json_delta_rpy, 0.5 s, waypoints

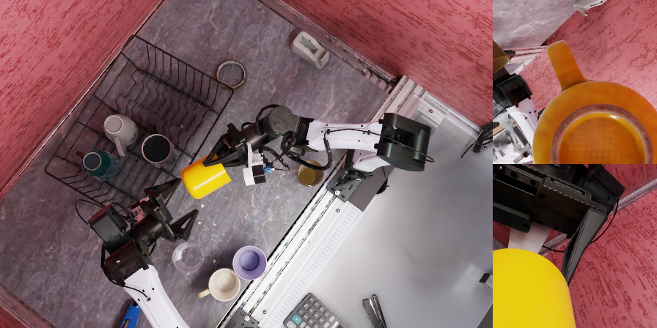R 300 -44 295, 37 92 11, 42 -27 86, 9. L 301 55 265, -12 -91 -38, 73 -35 59, 94. Camera 138 38 1352, 9 -12 -99, -80 -60 0

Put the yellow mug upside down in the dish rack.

{"right": {"position": {"x": 1.4, "y": -0.5, "z": -0.9}, "rotation": {"roll": -0.4, "pitch": 0.5, "yaw": -0.4}, "grip": 0.00}, "left": {"position": {"x": 2.8, "y": -33.5, "z": 0.8}, "rotation": {"roll": -0.5, "pitch": -3.6, "yaw": 1.0}, "grip": 1.00}}
